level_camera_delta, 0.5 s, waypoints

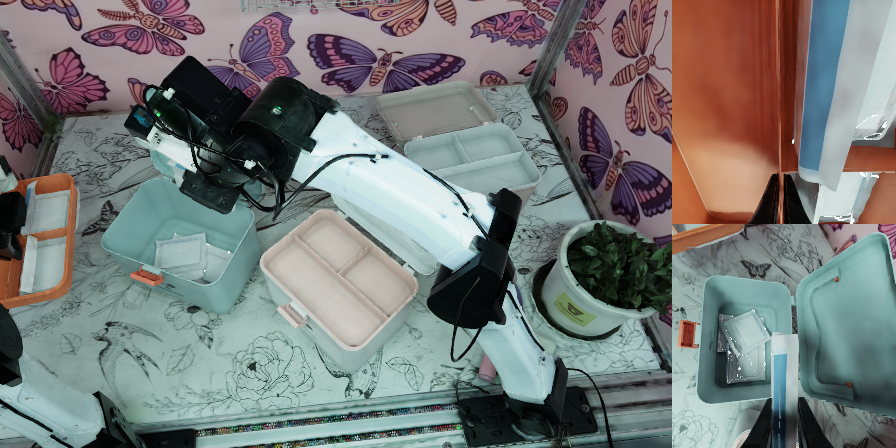R -175 500 413, -46 77 44, 38 -28 88, 14. L -462 586 342, 0 100 -1, 97 0 24, 2. Camera 782, 0 83 56, 100 0 0

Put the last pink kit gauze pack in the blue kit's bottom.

R478517501502503502486 L500500500500500500498
